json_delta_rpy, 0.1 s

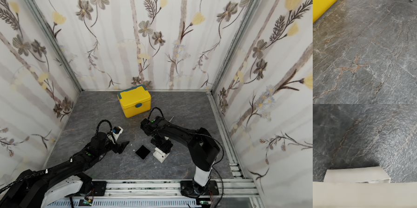R 197 -113 82, -4 -23 -97, -65 -73 20, 73. L 256 136 82, 65 -56 -52, -64 -76 1, 87. Camera -130 -58 888, 64 -1 -77, -1 -100 1

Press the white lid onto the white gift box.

{"right": {"position": {"x": -4.6, "y": 6.7, "z": -1.2}, "rotation": {"roll": -0.8, "pitch": 0.0, "yaw": 0.4}, "grip": 0.73}, "left": {"grip": 0.93}}
